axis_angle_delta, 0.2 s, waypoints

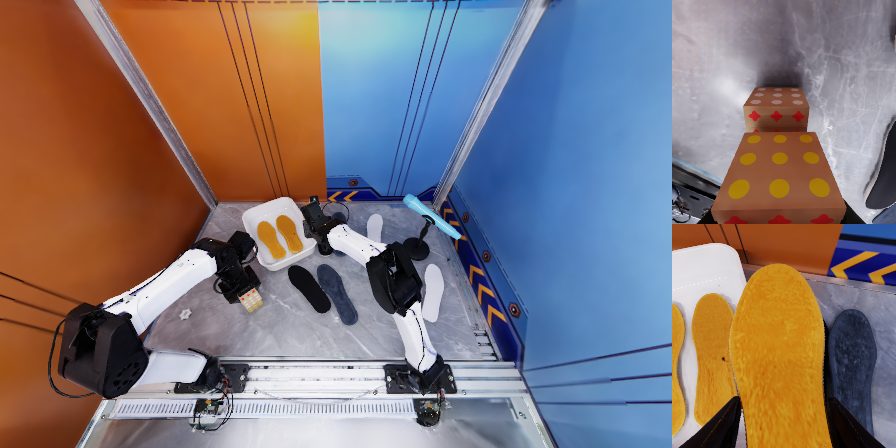R 494 19 135, 73 18 -66, 23 -97 -1, 59. L 221 232 106, -4 -1 -100, 67 -75 -1, 55. Camera -61 -64 788, 65 0 -76, 0 -100 -1

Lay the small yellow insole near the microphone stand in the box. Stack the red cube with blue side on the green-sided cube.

right position: -0.2 4.1 2.8; rotation: 0.46 -0.79 0.40 4.7; gripper: 4.9
left position: 0.8 1.6 -0.8; rotation: 0.20 -0.82 -0.54 2.4; gripper: 4.4
